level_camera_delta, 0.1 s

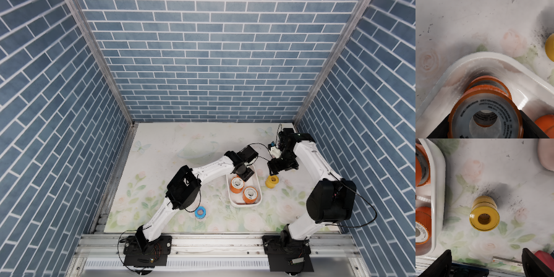R 355 762 411, 1 100 -1, 95 0 33, 77. L 197 838 450, 34 89 30, 65 1 -76, 70. Camera 901, 1 78 63, 100 -1 0

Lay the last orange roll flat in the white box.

R500500500500500500499 L507512505502500497460
